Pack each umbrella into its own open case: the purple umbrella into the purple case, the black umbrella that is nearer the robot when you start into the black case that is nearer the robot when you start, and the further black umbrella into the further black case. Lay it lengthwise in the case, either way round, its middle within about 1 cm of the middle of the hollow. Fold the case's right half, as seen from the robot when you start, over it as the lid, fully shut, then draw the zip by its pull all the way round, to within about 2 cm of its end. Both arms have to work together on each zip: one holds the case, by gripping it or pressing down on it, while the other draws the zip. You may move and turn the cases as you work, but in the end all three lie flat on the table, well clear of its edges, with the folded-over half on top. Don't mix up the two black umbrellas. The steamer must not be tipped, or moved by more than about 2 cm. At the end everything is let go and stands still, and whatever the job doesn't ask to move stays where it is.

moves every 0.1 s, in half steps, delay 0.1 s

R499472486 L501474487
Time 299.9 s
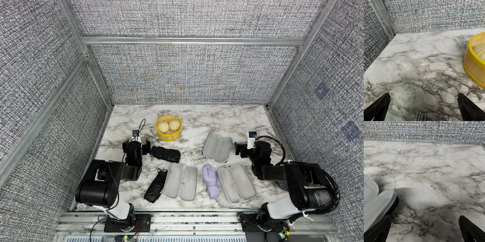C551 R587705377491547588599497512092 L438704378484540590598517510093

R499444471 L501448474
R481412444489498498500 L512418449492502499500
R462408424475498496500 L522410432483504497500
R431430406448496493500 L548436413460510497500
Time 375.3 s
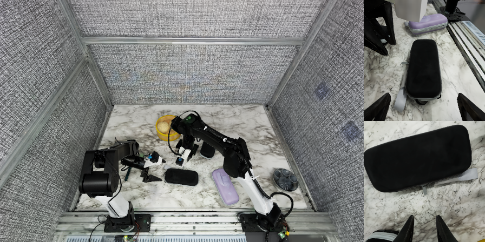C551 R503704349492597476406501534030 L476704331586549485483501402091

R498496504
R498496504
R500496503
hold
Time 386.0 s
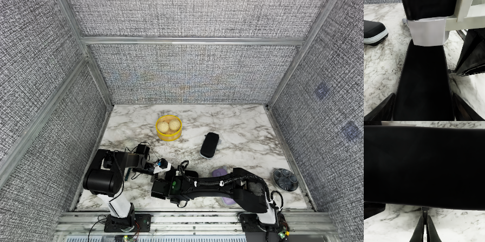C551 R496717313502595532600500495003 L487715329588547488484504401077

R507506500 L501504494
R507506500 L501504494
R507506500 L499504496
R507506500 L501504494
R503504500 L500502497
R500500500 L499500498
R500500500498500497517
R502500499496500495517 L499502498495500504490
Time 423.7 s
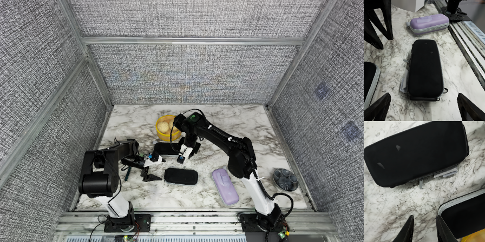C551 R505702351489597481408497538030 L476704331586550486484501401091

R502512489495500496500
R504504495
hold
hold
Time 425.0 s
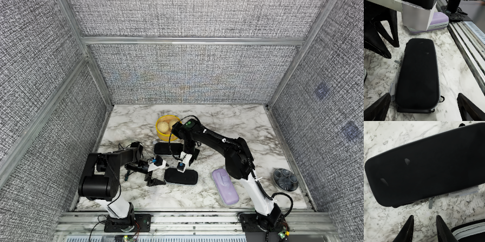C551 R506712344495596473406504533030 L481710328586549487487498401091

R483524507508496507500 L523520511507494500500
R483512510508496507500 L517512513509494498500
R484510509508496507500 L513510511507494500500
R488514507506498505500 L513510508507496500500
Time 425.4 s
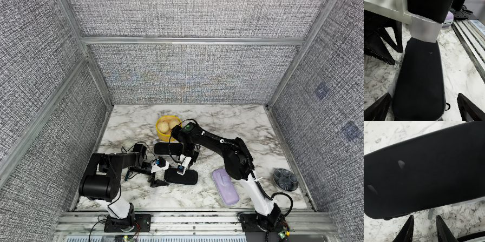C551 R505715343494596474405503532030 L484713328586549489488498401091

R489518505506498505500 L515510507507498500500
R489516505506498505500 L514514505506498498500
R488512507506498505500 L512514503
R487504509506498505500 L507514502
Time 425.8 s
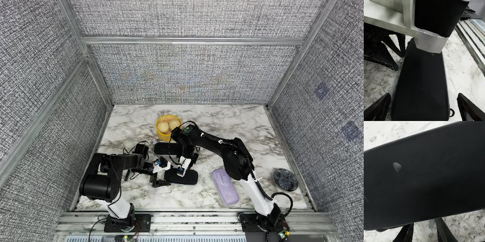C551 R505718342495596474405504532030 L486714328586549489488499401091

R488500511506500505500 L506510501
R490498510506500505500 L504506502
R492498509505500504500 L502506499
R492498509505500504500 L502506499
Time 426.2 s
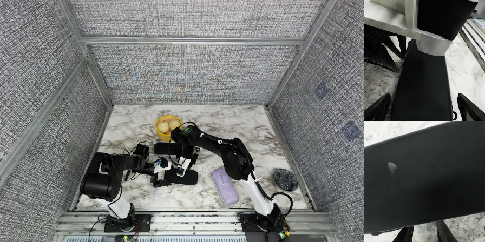C551 R504719343494596474405503532030 L486714329587549490489500401091

R492496509505500504500 L500506497
R492496509505500504500 L502504499
R495496506
R496496505
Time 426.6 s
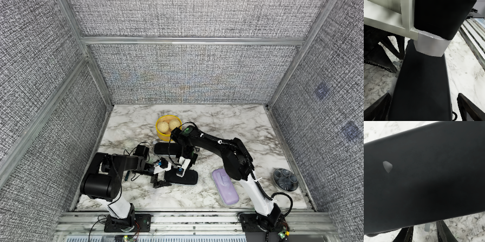C551 R503719343493597475405501532030 L486715329587549491489500401091

R498496504
R500496503
R501496502
R501496502
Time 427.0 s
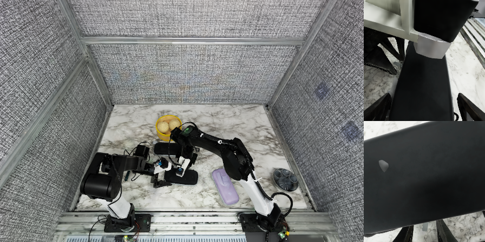C551 R503719343493597476405501532030 L487715329587549491489501401091

R501496502
R501496502
R501496502
R501496502
R501496502
R500496500
R500496500500500500470 L499500498500500500469
R500496500500500500470 L499500498500500500469
R500496500500500500487 L499500498501500502482
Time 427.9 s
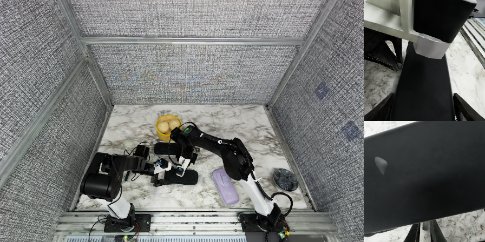C551 R503719344493597476405501532008 L487715329587549491489501401079

R502496499 L498500501501500502482
R502496499 L498500501501500502482
R502496499
R513494501498506501497 L497504500
R526494501498514501497 L496510498
R540494498496524501497 L496510498
R549496496494530502497 L496508498
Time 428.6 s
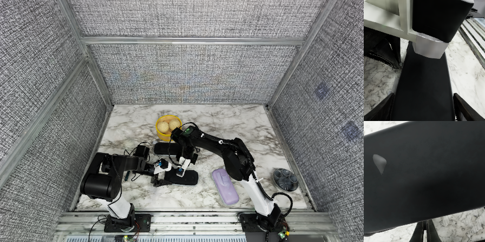C551 R504719343492597477406500534003 L487715328587548491489501401079

R556496499492536503497 L496508501
R560496498492538503497 L496508501
R555496497494544505497 L496508501
R545496497494550505497 L496508501
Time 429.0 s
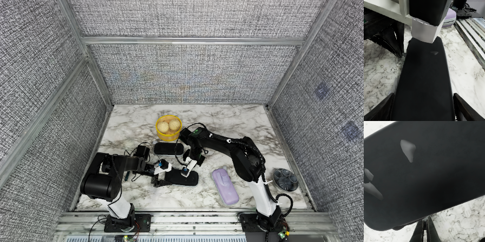C551 R513719342489597477412501548003 L487715328587548490488501401079

R535496494495556506497 L496508501
R525496494496558508497 L496508501
R523496491496560508496 L497508502
R517496490497562510496 L497508502
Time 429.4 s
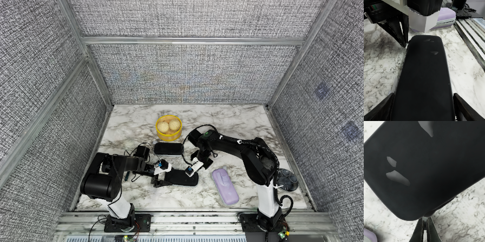C551 R521719340484597480426502568004 L487715328587548490488501401079

R513496488497562510496 L496508501
R511496487498562511496 L496508501
R508496487498562511496 L496506501
R504496485498562511496 L496506501
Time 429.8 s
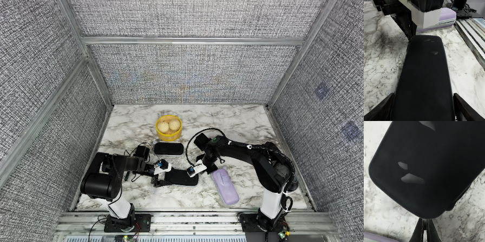C551 R525718335478596486451501587004 L487715328588547491488502401079

R501498484500562510496 L497506500
R502498479500562507496 L497504500
R499498476499562506497 L497504500
R498498477501562504497 L497504500
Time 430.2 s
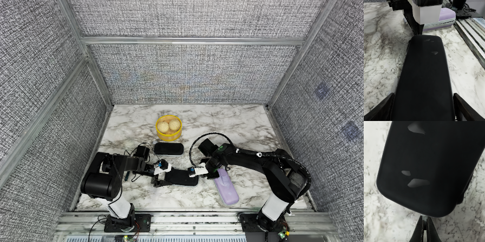C551 R526718330472596492473500596003 L487715328588547490488503401079

R495500479501564504497 L497504500
R493500478501564504497 L498504501
R496500481501564504497 L497504502
R496500481501564504497 L498504501
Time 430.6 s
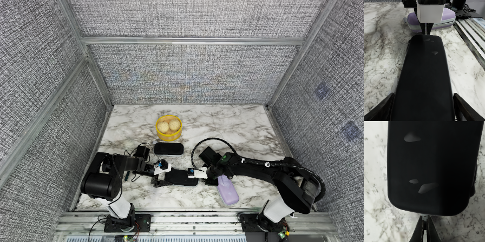C551 R526718324470595502504500600003 L487715328588547490488502401079

R494500482500564503497 L498504501
R494500482501566502497 L498504501
R490500483502566503497 L498504501
R488502484502566503497 L498504501
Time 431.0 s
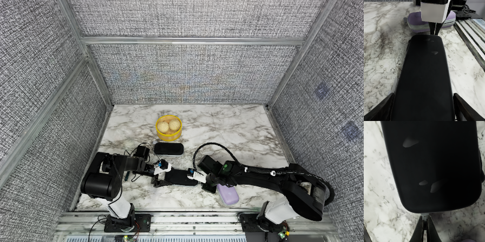C551 R525717319472595510532500595003 L487715328588547490488501401079

R485502483502566503497 L498504501
R482502486502566503497 L498504501
R479502488502566503497 L498504501
R473502487502564503497 L497504502
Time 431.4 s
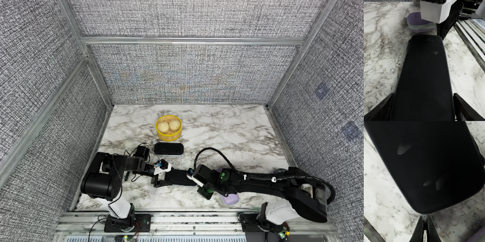C551 R522717315476595519558499582003 L487715328588547490488501401079

R470504490501564502497 L498504504
R464504492500562503497 L498504504
R462504496500564503497 L498504504
R459504498501564504497 L498504504
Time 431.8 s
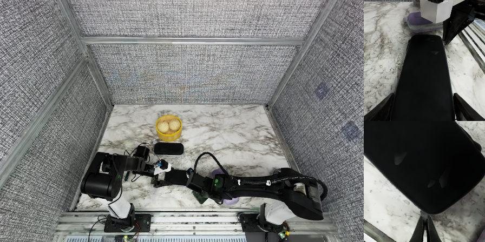C551 R519717313482595524576498565003 L487715328588547490488500401079

R457506502501564504497 L498504504
R456506505501562504497 L497504502
R449506508502560506497 L497504502
R444508509502556506497 L498506501
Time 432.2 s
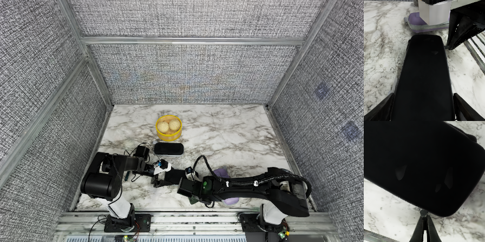C551 R514717312490595528591497541003 L487715328588547490489499401079

R438508511502552506497 L498506501505502504490
R437508512503546508497 L498506501505502504490
R448508511503536508497 L498506501505502504490
R454508512505530506497 L500506500507502502490
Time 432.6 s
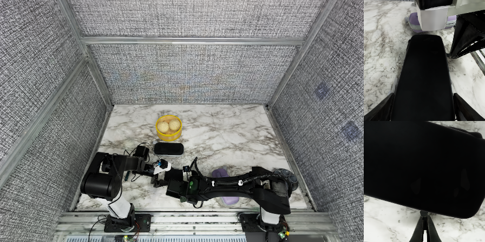C551 R508717312498596529598497520003 L487715328588547490490498401079

R454508512505526506497 L500506500507502502490
R452508513505522506497 L500506500507502502490
R454508512506518508497 L500506500507504502490
R461508511506514508497 L500506500507504502490
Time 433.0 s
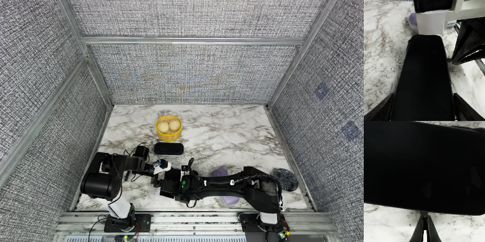C551 R504717312502596529600496508003 L487715328588547490490498401079

R461508511506512508497 L500506500507504502490
R458508511506512508497 L500506500507504502490
R455508513506514508497 L500506500507504502490
R457508512506512508497 L500506500508504504490
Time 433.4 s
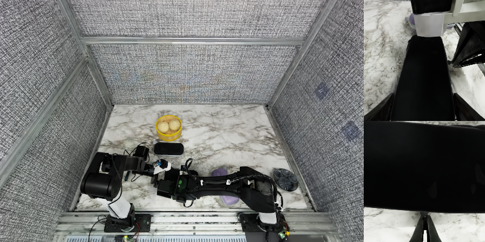C551 R502717312504596529600496501003 L487715328588547490490498401079

R461508511506508508497 L500506500508504504490
R467508512508504507497 L500506500507504502490
R470508510508502507497 L500506500507504502490
R470508510508502507497 L500506500508504504490
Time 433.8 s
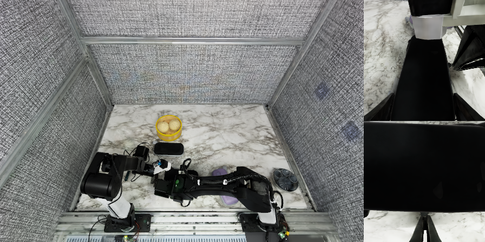C551 R501717312505596528600496498003 L487715328588547490490498401079

R470508510508500507497 L500506500508504504490
R471508511508500507497 L500506500507504502490
R474508512508500507497 L500506500507504502490
R480506510505500506497 L500506500507502502490
